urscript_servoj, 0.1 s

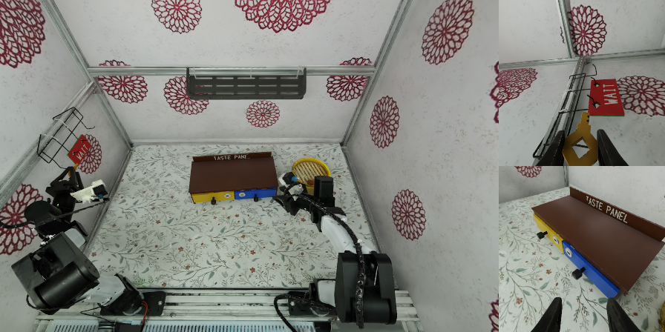R joints -2 74 37 -2 -48 -29, 329 -187 172, 56 72 -40, 79 -61 1, 41. L joints 47 79 32 59 37 91, 336 512 290, 98 14 16, 14 15 -98, 31. Camera -139 -87 894, 64 1 -77, 0 -100 -1
servoj([-0.0311, 1.2928, 0.6479, -0.0273, -0.8392, -0.5091]) # right
rq_move(142) # right
servoj([0.8184, 1.3847, 0.5534, 1.0271, 0.6518, 1.5950]) # left
rq_move(170) # left

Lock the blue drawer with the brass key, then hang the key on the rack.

rq_move(140) # right
servoj([0.8020, 1.4249, 0.6001, 1.0093, 0.6341, 1.6170]) # left
rq_move(204) # left
